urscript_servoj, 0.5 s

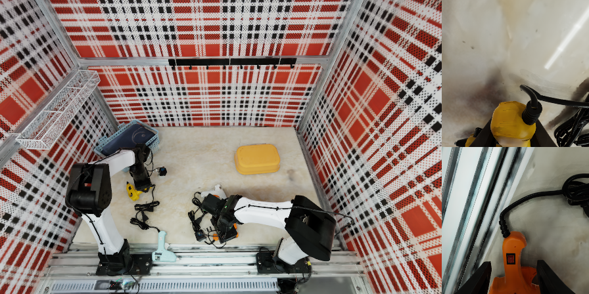R joints 60 86 45 -42 -9 -55, 106 -66 41, -8 19 -98, 91 41 1, 50. L joints -3 110 72 -56 -4 61, 323 301 34, -8 8 -99, -90 -44 3, 31. Camera -126 -69 881, 64 0 -77, -1 -100 0
servoj([1.0539, 1.5011, 0.7865, -0.7298, -0.1564, -0.9523]) # right
rq_move(110) # right
servoj([-0.0486, 1.9180, 1.2546, -0.9841, -0.0689, 1.0675]) # left
rq_move(165) # left

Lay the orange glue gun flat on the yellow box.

servoj([1.0583, 1.5385, 0.7445, -0.6510, -0.1555, -0.9405]) # right
servoj([-0.0805, 1.9621, 1.3018, -1.0256, -0.1121, 1.0298]) # left
rq_move(255) # left
